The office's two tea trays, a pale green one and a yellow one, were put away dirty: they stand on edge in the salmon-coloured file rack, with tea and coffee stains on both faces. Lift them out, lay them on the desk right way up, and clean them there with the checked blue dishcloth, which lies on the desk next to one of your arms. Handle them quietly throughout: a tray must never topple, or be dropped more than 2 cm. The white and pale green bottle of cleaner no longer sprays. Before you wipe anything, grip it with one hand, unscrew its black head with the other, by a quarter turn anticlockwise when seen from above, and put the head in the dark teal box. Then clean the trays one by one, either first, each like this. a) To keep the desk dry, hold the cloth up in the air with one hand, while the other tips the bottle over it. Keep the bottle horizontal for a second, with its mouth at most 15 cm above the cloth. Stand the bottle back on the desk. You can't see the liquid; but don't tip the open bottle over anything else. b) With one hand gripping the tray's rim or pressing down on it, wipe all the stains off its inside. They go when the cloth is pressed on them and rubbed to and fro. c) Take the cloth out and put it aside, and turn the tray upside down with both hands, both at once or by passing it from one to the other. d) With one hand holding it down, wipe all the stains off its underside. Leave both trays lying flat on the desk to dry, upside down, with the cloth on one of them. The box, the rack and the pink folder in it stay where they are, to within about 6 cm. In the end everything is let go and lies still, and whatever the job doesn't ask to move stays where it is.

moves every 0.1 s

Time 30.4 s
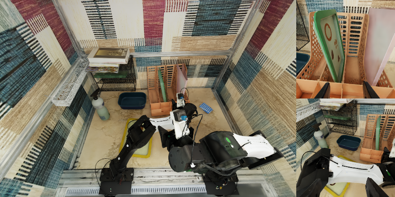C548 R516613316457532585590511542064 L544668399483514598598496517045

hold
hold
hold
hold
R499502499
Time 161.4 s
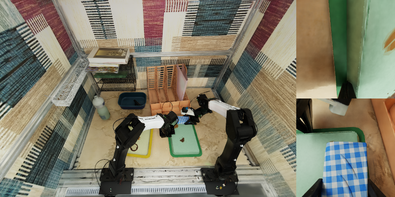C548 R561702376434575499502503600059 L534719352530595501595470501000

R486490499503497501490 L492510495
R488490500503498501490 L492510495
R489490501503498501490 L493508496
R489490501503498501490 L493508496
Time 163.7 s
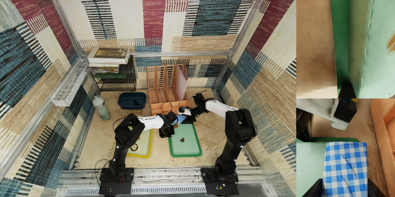C548 R555701377432574502498496600059 L534719351531595501595469502000

R504536491 L493508496
R505537482498500500490 L493508496
R505533479 L493508496
R505524475498500500490 L493508496
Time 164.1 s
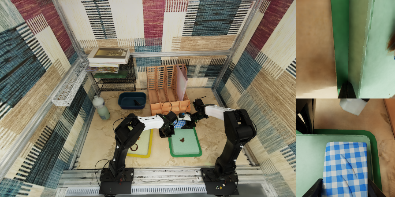C548 R556710371432574500498498600059 L534719351531595501595469502000

R505516472 L493508496
R507514465 L493508496
R508515459496500499490 L493508496
R508515455494500498490 L493508496
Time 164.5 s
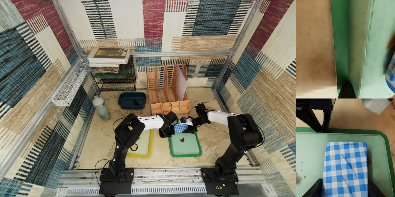C548 R557711363431572503498494600059 L534719351531595501595469502000

R509515453493500497490 L493508496
R510514452493500497490 L493508496
R510514452493500496490 L493508496
R511514451493500496490 L493508496
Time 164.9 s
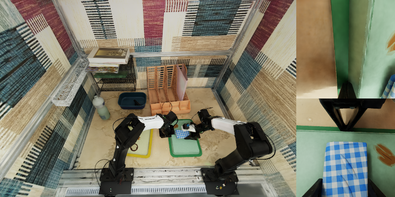C548 R558711351430571502497495600059 L534719351531595501595469502000

R512513451492500496490 L493508496
R512512449492501496490 L493508496
R513511448492500496490 L493508496
R517514455491502489490 L493508496
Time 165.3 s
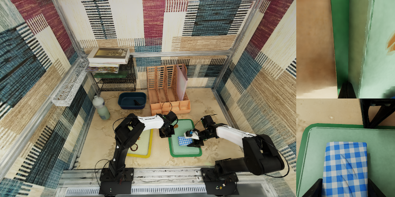C548 R561711338431572501497496600059 L534719351531595501595469502000

R522516463490503482490 L493508496
R515510489494501485490 L493508496
R508503508497498491490 L493508496
R504501515498497495490 L493508496
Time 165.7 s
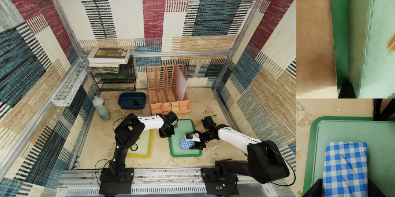C548 R562711337437578500497498600059 L534719351531595501595469502000

R505503526499498496490 L493508496
R508507532498499495490 L493508496
R509510538497501494490 L493508496
R510510529498501495490 L493508496
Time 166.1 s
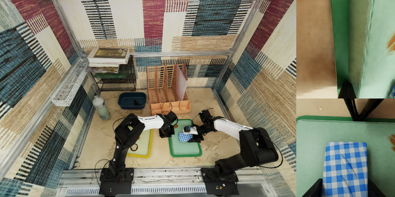C548 R562710348439579500496497600059 L534719351531595501595469502000

R509511528497501495490 L493508496
R508512531496500496490 L493508496
R507512534496500496490 L493508496
R507511535496500496490 L493508496
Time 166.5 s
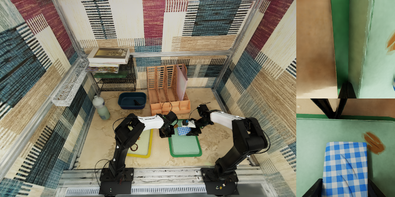C548 R562710360440580500497497600059 L534719351531595501595469502000

R507511534495500496490 L493508496
R507512530494500496490 L493508496
R503512528496501497490 L493508496
R500511524496502498490 L493508496
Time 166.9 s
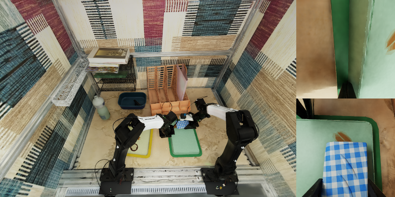C548 R561710373440580501497496600059 L534719351531595501595469502000

R499510502497502499490 L493508496
R498509482498501499490 L493508496
R503511461497501498490 L493508496
R506512450496500497490 L493508496
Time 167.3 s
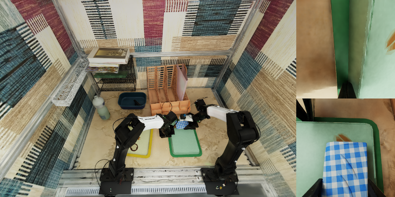C548 R561710369439579502498496600059 L534719351531595501595469502000

R508513449496500496490 L493508496
R508512464497501495490 L493508496
R507512463496501495490 L493508496
R507513460495501496490 L493508496
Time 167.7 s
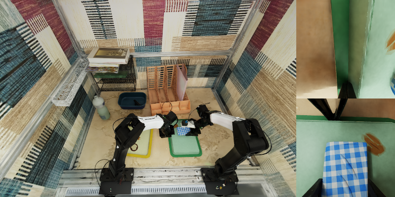C548 R561711357440580502498496600059 L534719351531595501595469502000

R508513451494501496490 L493508496
R507513462494501496490 L493508496
R506512461494501496490 L493508496
R506512458493502496490 L493508496
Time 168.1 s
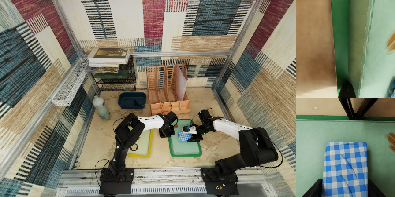C548 R562711346440580502498497600059 L534719351531595501595469502000

R507512451493502496490 L493508496
R502511457494502497490 L493508496
R498509466496502498490 L493508496
R489503489498498505490 L493508496
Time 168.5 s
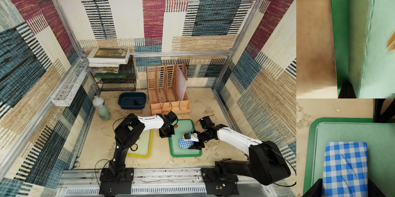C548 R561711335440580501498497600059 L534719351531595501595469502000

R483497509500495511490 L493508496
R485497515500496511490 L493508496
R489499527501498508490 L493508496
R496502537501500505490 L493508496
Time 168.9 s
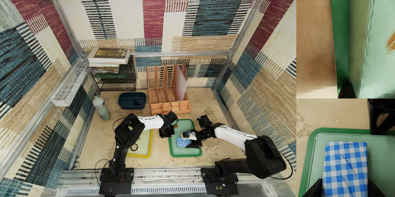C548 R557710339434575498495498600059 L534719351531595501595469502000

R500506541499502502490 L493508496
R501509543498501501490 L493508496
R502510541 L493508496
R502509528 L493508496
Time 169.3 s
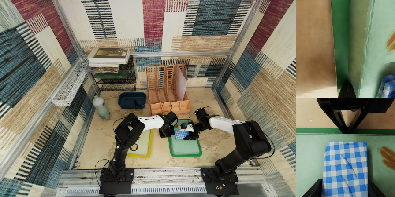C548 R556711353433574499497499600059 L534719351531595501595469502000

R505509525 L493508496
R507510524497499499490 L493508496
R509510528496499499490 L493508496
R511511526496499499490 L493508496
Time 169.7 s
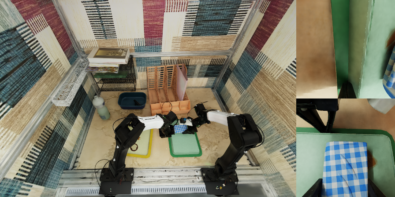C548 R556711364432573500497497600059 L534719351531595501595469502000

R513512519496499499490 L493508496
R514512516496499499490 L493508496
R515512514496499498490 L493508496
R515513513496499498490 L493508496
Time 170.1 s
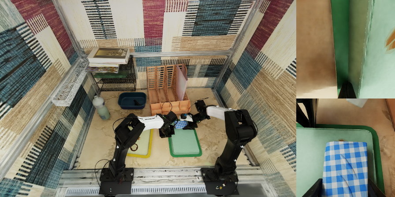C548 R559711372432573500497496600059 L534719351531595501595469502000

R516513508495499498490 L493508496
R516512504495499498490 L493508496
R514507496493500498490 L493508496
R511502490492501498490 L493508496
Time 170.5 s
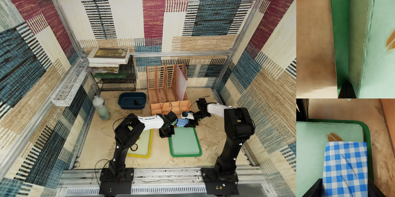C548 R562711375432573500497497600059 L534719351531595501595469502000

R507488484492501499490 L493508496
R505474481492500499490 L493508496
R505457492494500499490 L493508496
R504447504495500500490 L493508496
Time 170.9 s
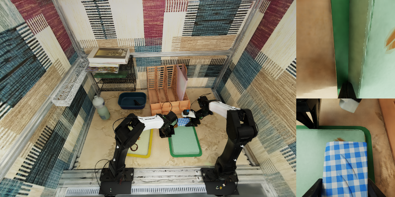C548 R562701374432573498497500600059 L534719351531595501595469502000

R503449519495500500490 L493508496
R503455525494500499490 L493508496
R505466531494500499490 L493508496
R507477533493500499490 L493508496
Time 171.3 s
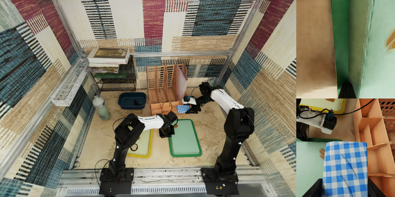C548 R561681389432573504497492600059 L534719351531595501595469502000

R508494517491500498490 L493508496
R508506502490501498490 L493508496
R507515490489500498490 L493508496
R507516491491500499490 L493508496
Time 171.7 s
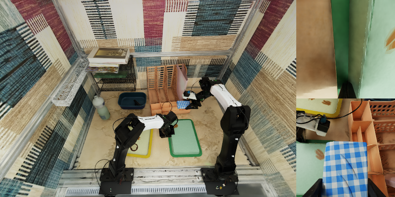C548 R561677392432573503497494600059 L534719351531595501595469502000

R507516495493500499490 L493508496
R506516497494500499490 L493508496
R505515498494500499490 L493508496
R503512498496500499490 L493508496
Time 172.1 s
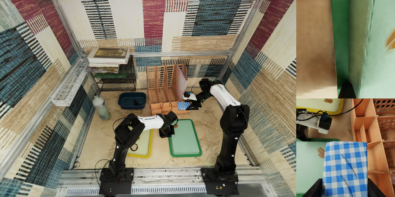C548 R563680392432573499497499600059 L534719351531595501595469502000

R502506498 L493508496
R501501498 L493508496
R501500499 L493508496
L493508496
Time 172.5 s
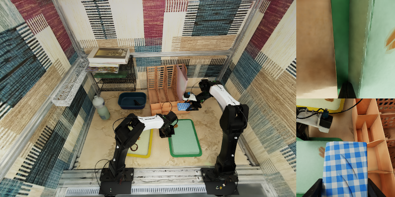C548 R563681391432574498497500600059 L534719351531595501595469502000

L493508496
R501498500 L493508496
R501498500 L493508496
R500498500 L493508496
R500497500 L493508496
R500497501 L493508496
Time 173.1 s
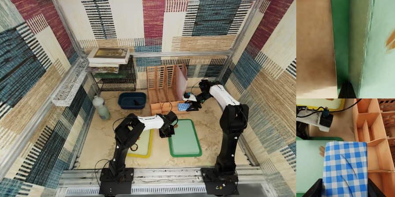C548 R563682391433574497497501600059 L534719351531595501595469502000

R500497501 L493508496
R500497501 L493508496
R499506505505501499490 L493508496
R498515509509502497490 L493508496
R496527502508502496490 L493508496
R493532496507502496490 L493508496
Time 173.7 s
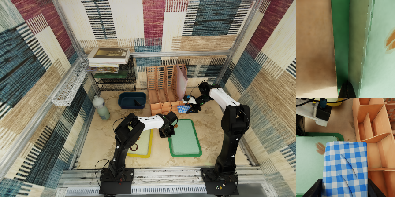C548 R564689389435576500498498600059 L534719351531595501595469502000

R492528495506501496490 L493508496
R490528494505500497490 L493508496
R490529495505500498490 L493508496
R492525495504500499490 L493508496
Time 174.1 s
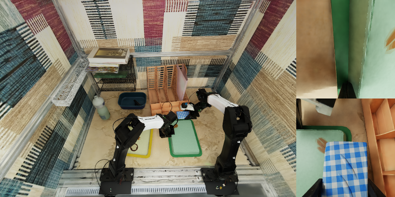C548 R563700384437578500498499600059 L534719351531595501595469502000

R492526494503500499490 L493508496
R493526494503500500490 L493508496
R495526489502500498490 L493508496
R497524486501501497490 L493508496
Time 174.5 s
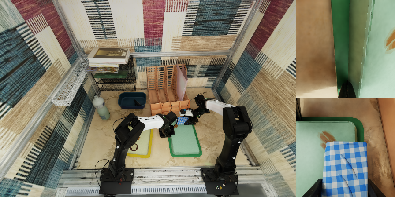C548 R562710379438579499498500600059 L534719351531595501595469502000

R498516482503501496490 L493508496
R498513477503501495490 L493508496
R499515465499500494490 L493508496
R499516458497500494490 L493508496
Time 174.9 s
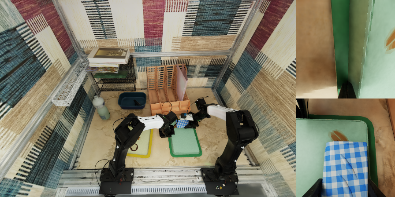C548 R562711372439579504499494600059 L534719351531595501595469502000

R499516456494500495490 L493508496
R498516456492500496490 L493508496
R498513470491499497490 L493508496
R498511481491498497490 L493508496
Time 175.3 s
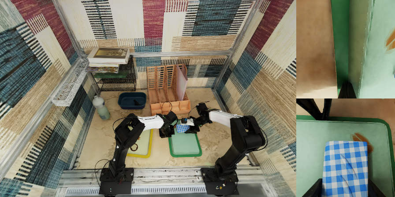C548 R561711364439579504498494600059 L534719351531595501595469502000

R501511500491498497490 L493508496
R502510514492498496490 L493508496
R503511529493499496490 L493508496
R505512539496500495490 L493508496
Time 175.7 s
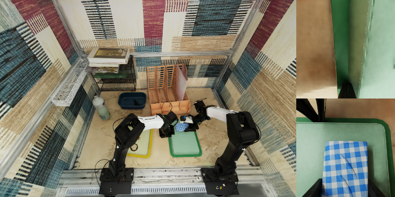C548 R560711368440580498496500600059 L534719351531595501595469502000

R507511539498500496490 L493508496
R508511534499500496490 L493508496
R506510520499500497490 L493508496
R504509511500501498490 L493508496
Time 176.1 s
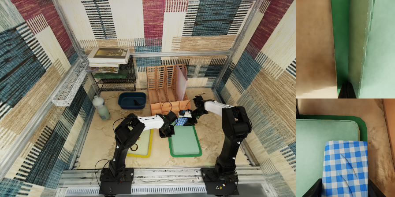C548 R561711379440580499497499600059 L534719351531595501595469502000

R503510495500502498490 L493508496
R501511485501502498490 L493508496
R501512470500502496490 L493508496
R501514457497501495490 L493508496
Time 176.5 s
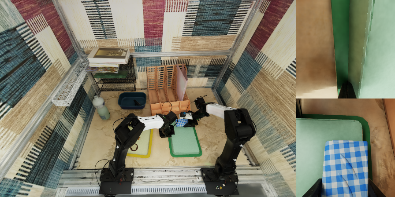C548 R562711375440580504499494600059 L534719351531595501595469502000

R501514465495501495490 L493508496
R498514464494500496490 L493508496
R497514462493500496490 L493508496
R497513463492499497490 L493508496
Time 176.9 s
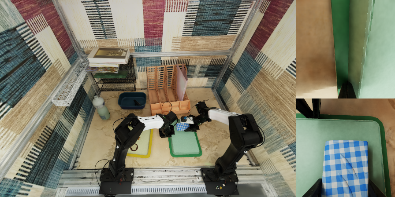C548 R561711366440580505499493600059 L534719351531595501595469502000

R497511468491498497490 L493508496
R499510489491498498490 L493508496
R501508502491498498490 L493508496
R503509517492498497490 L493508496
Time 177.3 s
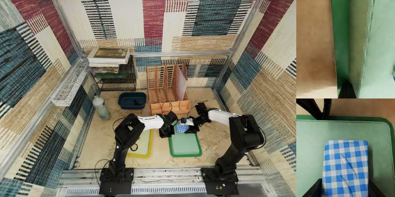C548 R561711364440580500497498600059 L534719351531595501595469502000

R504509531494499497490 L493508496
R504510529497500497490 L493508496
R506510529499501497490 L493508496
R505511527498500497490 L493508496
